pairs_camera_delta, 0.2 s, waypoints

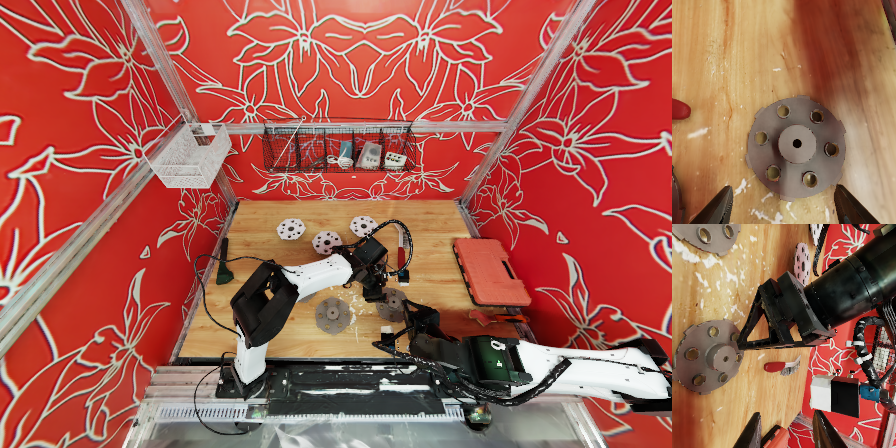R 194 232 601, -27 -30 91, -14 -93 -34, 35. L 163 220 734, 60 54 60, -10 79 -61, 66. Camera 791, -1 -64 -76

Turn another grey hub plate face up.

R: position x=+1 y=-5 z=-6 rotation rx=+0.3 ry=-0.2 rz=+0.0 grip=-1 | L: position x=-4 y=+15 z=+5 rotation rx=-2.4 ry=-1.6 rz=+2.0 grip=-1
